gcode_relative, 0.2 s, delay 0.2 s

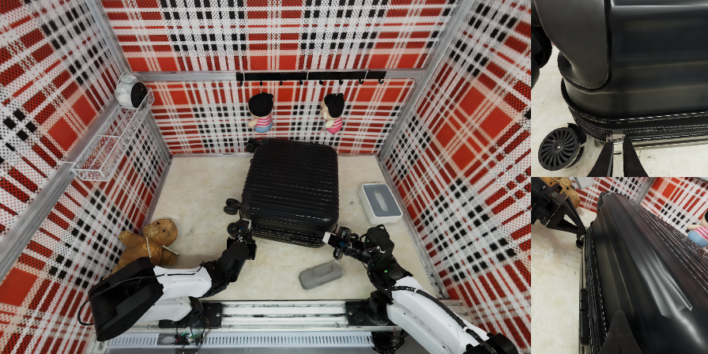R 217 -126 164, 56 80 -22, 77 -39 50, 0. L 252 118 106, 89 -27 -35, -29 -96 0, 8. Camera -121 55 878, 64 0 -77, -1 -100 -1

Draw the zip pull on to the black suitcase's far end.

T1 G91 G1 X3.5 Y-11.4 Z-6.4 A-2.8 B1.2 C1.4 S0.0
T2 G91 G1 X-6.1 Y-13.4 Z2.7 A0.1 B-0.6 C1.5 S0.0
